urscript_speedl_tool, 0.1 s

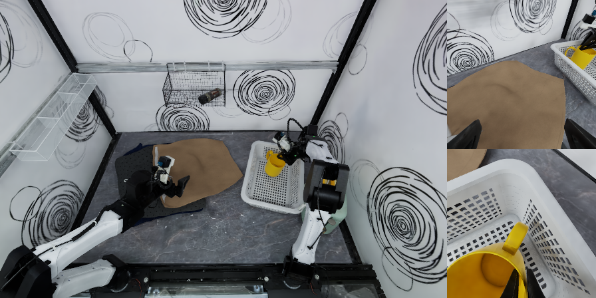R 270 781 618, -45 78 43, 69 -1 73, 8. L -181 673 447, 49 33 81, 86 0 -52, 89. Camera 881, 0 76 65, 100 0 0

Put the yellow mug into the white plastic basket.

speedl(in_tool([0.000, 0.000, 0.000, 0.00, 0.00, 0.00]), a=5) # right
rq_move(255) # right
speedl(in_tool([0.000, 0.000, 0.000, 0.00, 0.00, 0.00]), a=5) # left
rq_move(0) # left
